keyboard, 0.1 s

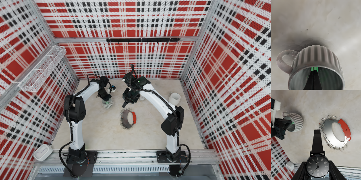R -59 645 439, -36 92 17, 84 40 -36, 40. L -252 803 552, 10 99 9, 76 -1 -65, 1. Camera 875, -1 77 64, 100 1 0

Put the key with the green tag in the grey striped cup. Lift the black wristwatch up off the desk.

R> x7 L> r1 z13
